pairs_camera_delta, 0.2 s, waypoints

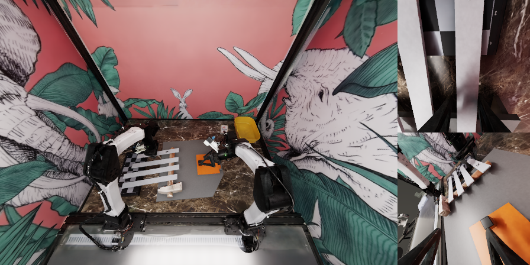R 31 154 698, -89 35 29, 25 -17 95, 70. L -290 143 827, -1 66 75, -6 -75 66, 40. Camera 796, 1 -64 -77

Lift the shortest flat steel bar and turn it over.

R: position x=+0 y=+1 z=+1 rotation rx=+0.1 ry=-0.1 rz=-0.2 | L: position x=+1 y=-2 z=+3 rotation rx=+1.1 ry=-0.1 rz=-0.2 grip=-40
